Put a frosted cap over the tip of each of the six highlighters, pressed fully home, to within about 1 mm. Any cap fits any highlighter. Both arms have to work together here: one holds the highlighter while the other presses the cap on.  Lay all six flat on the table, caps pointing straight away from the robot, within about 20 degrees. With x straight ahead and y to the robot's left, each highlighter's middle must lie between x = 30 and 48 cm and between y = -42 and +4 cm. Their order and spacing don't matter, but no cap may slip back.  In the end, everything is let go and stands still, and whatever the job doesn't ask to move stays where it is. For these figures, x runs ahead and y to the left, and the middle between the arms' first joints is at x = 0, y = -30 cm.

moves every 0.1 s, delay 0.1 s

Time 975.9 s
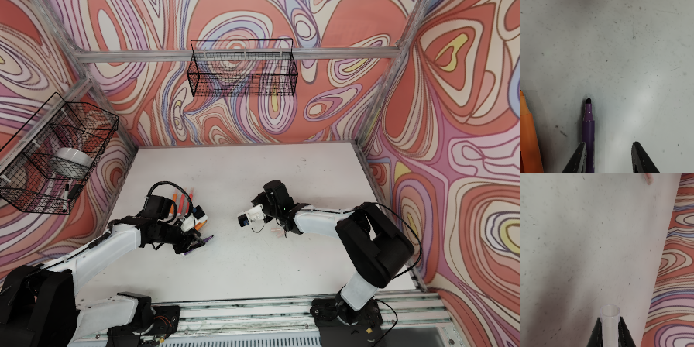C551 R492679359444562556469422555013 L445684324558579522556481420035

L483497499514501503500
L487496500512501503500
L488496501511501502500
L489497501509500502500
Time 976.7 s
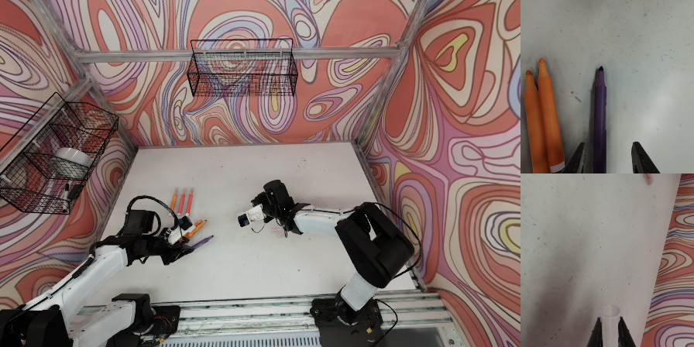C551 R492679359444562556469422555013 L437685320555577532558492419035

L494496500507501501500
L496496501505501500500
L498496502504501500500
L499496502503501500500
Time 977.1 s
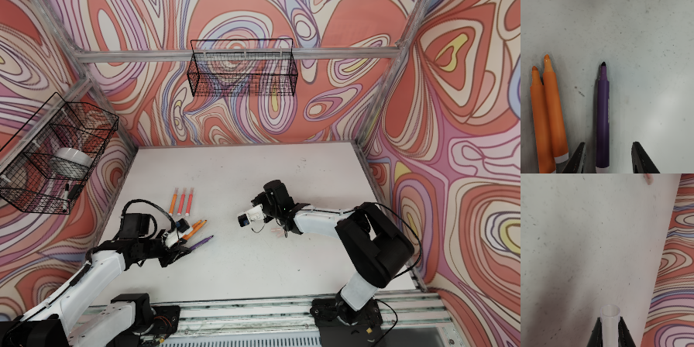C551 R492679359444562556469422555013 L436685319555576535558495419035

L500497502503501500500
L500497502503501500500
L499497502
L499497502
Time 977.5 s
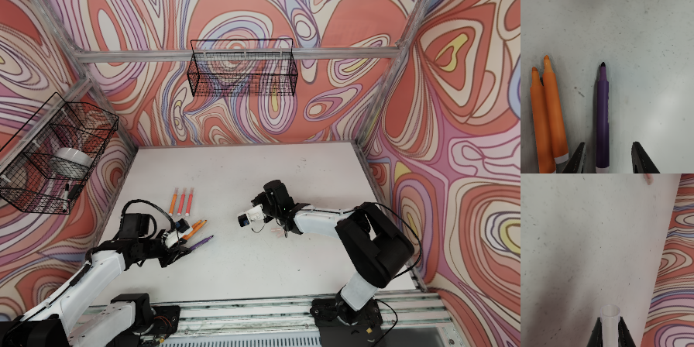C551 R492679359444562556469422555013 L436685319555576535557496418035

L499497502
L500498501
hold
hold
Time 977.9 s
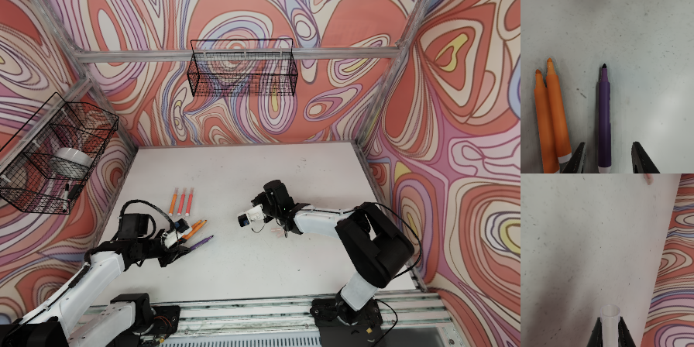C551 R492679359444562556469422555013 L436685320555575536557497418035

hold
L504505504500500500492
L508510507500500500492
L511518510500500500495
L512523512
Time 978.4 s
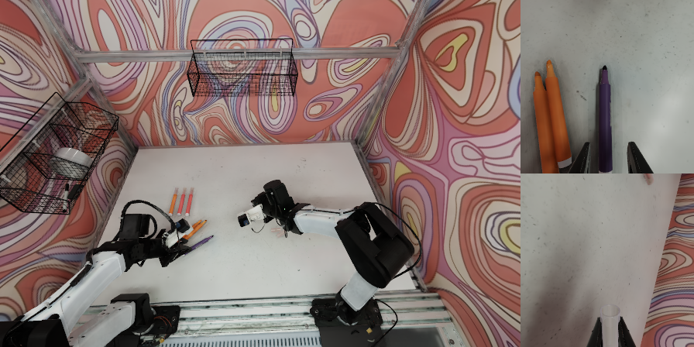C551 R492679359444562556469422555013 L438687320557575535555497417028

L506525512501497501500
L502524512503496502500
L499514512504496502500
L498508509503497502500
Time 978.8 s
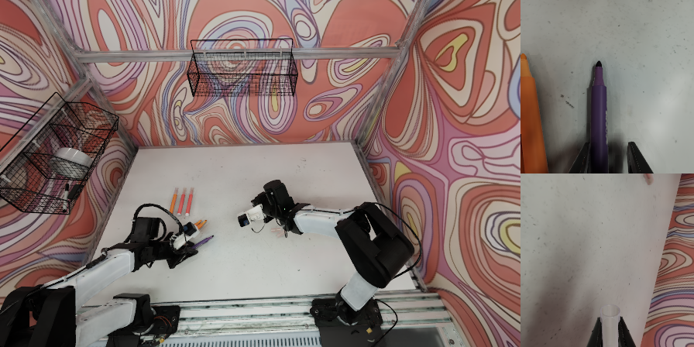C551 R492679359444562556469422555013 L440695321557575534556495417028

L498502509502498502500
L498503506501498502500
L498503504
L498502504
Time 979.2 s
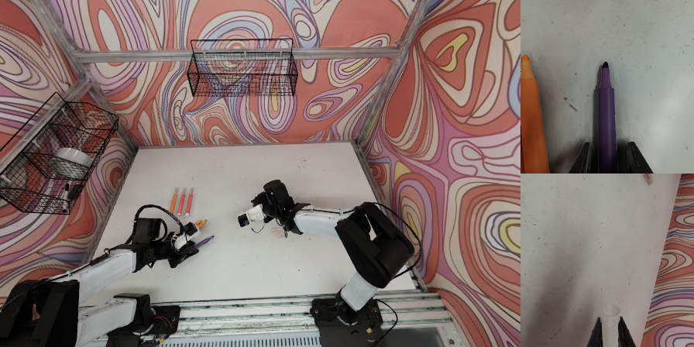C551 R492679359444562556469422555013 L440695323557574536556497417028

L498502502
L499502501
L499502500499499501493
L500502499499500501493
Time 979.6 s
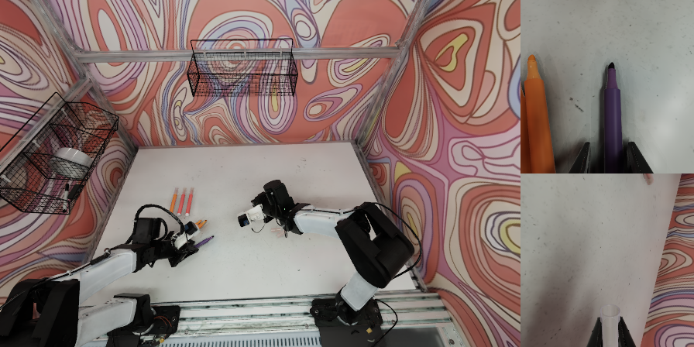C551 R492679359444562556469422555013 L439695323555575537557499418025

L500501498
L500501498
L500501498
L500501498
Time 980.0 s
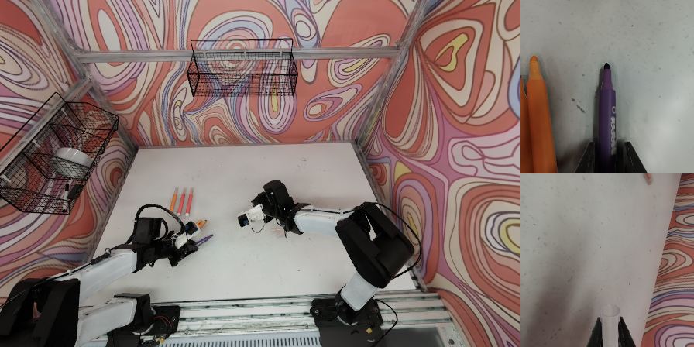C551 R492679359444562556469422555013 L439695324555575538557499418021

L500501498498500500478
L500501498498500500478
L500501497498500500487
L500501497499500500487
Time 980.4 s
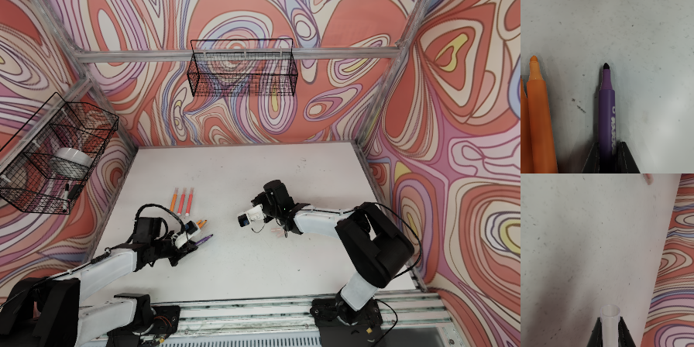C551 R492679359444562556469422555013 L439695324555575537557499418013

L500501497499500500487
L500501498
L500501498
L500501498
hold
L500487499
L500473499
L502461502
L505453509502500499490
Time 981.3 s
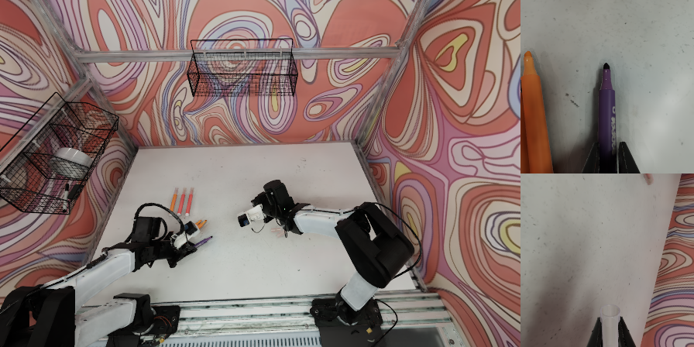C551 R492679359444562556469422555013 L439692322554576535558496418013

L515465516499501497490
L524480521496502496490
L532491526494502494490
L535493533495501493490
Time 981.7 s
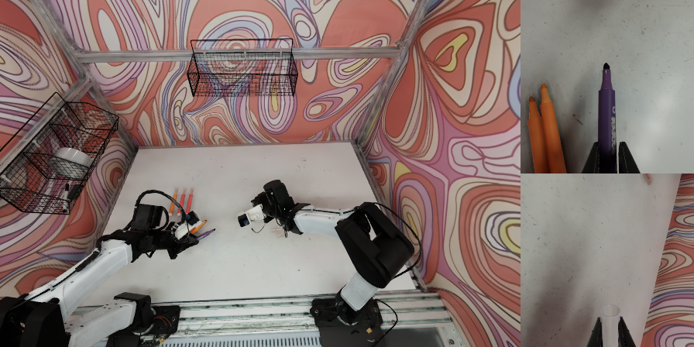C551 R492679359444562556469422555013 L445685324557578526554488417014

L535488538498500492490
L537481544501500491490
L537480543502500490490
L535481537502501490490
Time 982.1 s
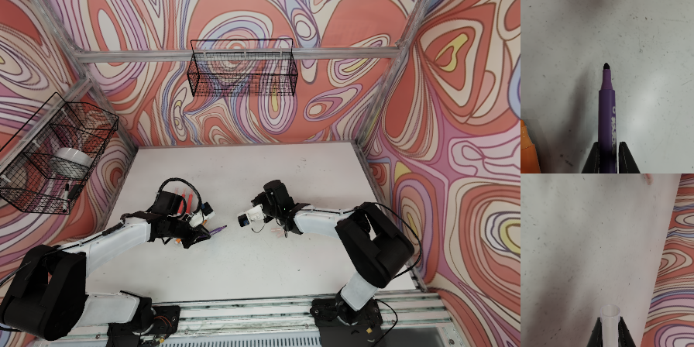C551 R492679359444562556469422555013 L454685332559579517553478418014

L531482532502501490490
L522483524503501492490
L519482522504501492490
L518481519504501493490
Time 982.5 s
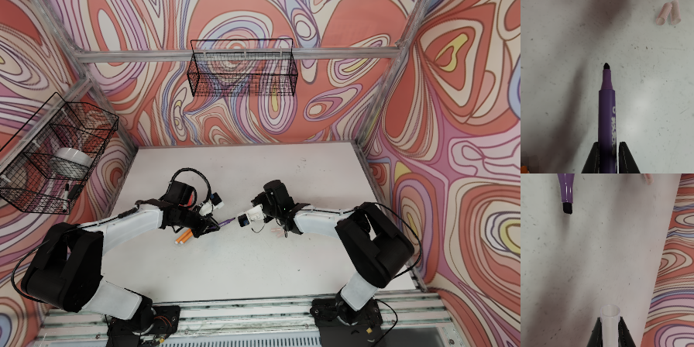C551 R492679359444562556469422555013 L460684337562577515552474419014

L518482519503501493490
L517483517503501493490
L515484516503501493490
L514485514502502494490
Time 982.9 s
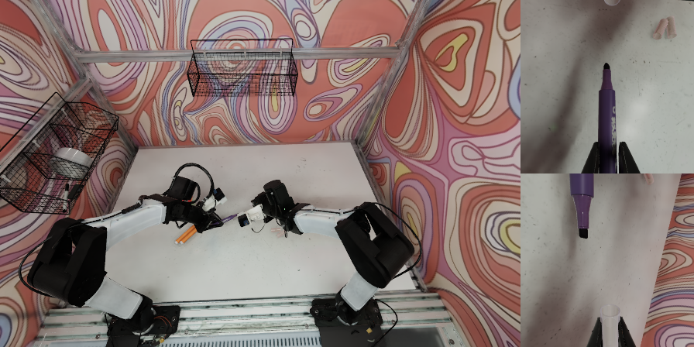C551 R492679359444562556469422555013 L463682340563576514552472419014

L514484515503502494490
L514485515503502494490
L512487512503502494490
L510488511504501495490
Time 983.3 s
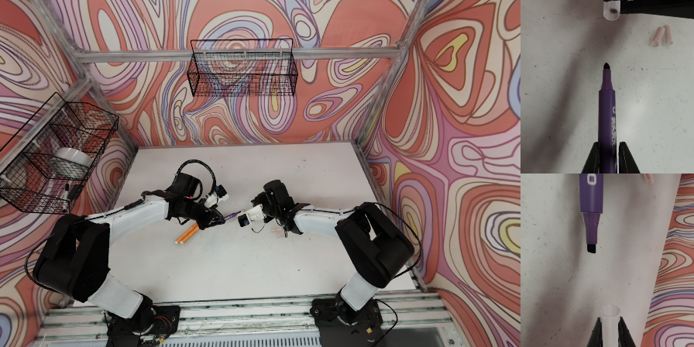C551 R492679359444562556469422555013 L465681342564576512551470419014

L509489510504501495490
L508489511505501495490
L508488512505501495490
L508488512505501495490
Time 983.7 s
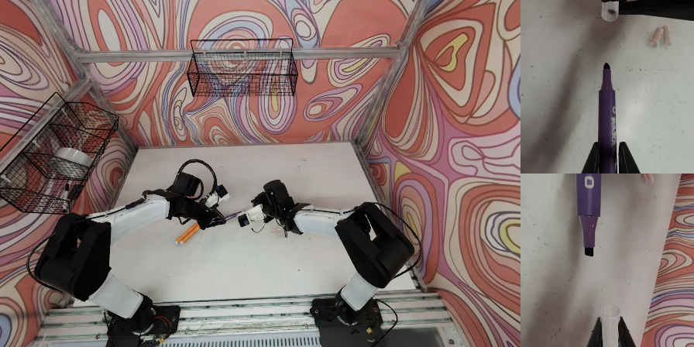C551 R492679359444562556469422555013 L466680341564576512551469420014

L507490511505501495490
L505493508504501496490
L503496505503501498490
L501498504
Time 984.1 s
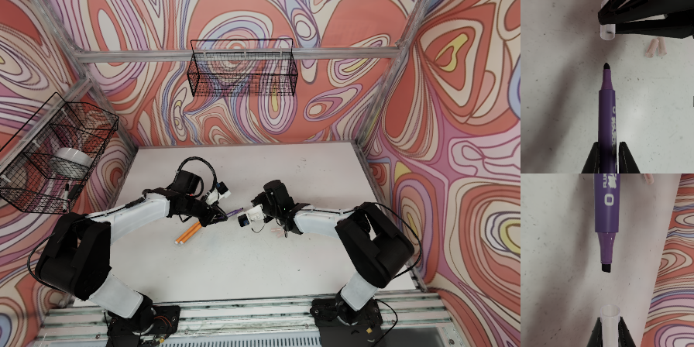C551 R492679359444562556469422555013 L467678344567573513549470418014

L500499502
hold
hold
hold
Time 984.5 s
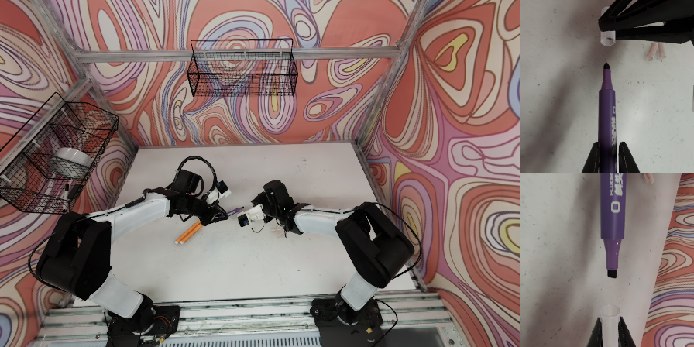C551 R492679359444562556469422555013 L468678344567572514549470418014

R498500499
R496500498
R493500496
R492500496
R492500497
R492500498
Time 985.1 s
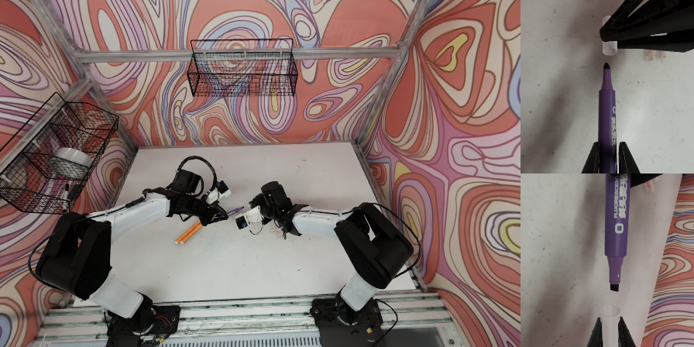C551 R489679357443562554467422554013 L468678344567572514549471418014

R492499499500503500490
R491498498
R490499496
R490501495
